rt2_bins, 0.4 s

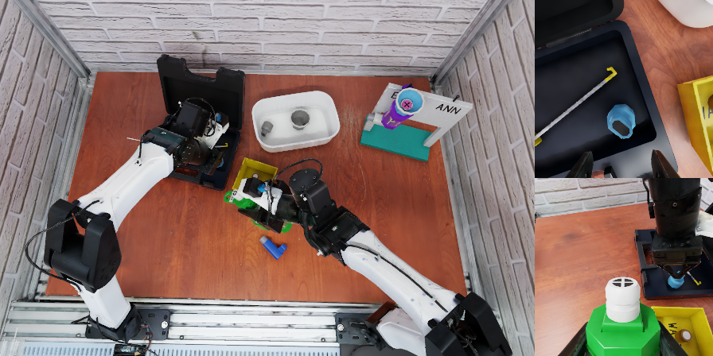R 272 14 188, 26 85 -46, 96 -29 2, 44. L 425 125 85, 30 -19 -93, -53 -85 0, 47. Camera 67 -30 911, 34 0 -94, 2 -100 1

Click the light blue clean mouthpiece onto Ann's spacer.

0 128 128 128 128 128 128 255 128 127 128 128 128 128 122
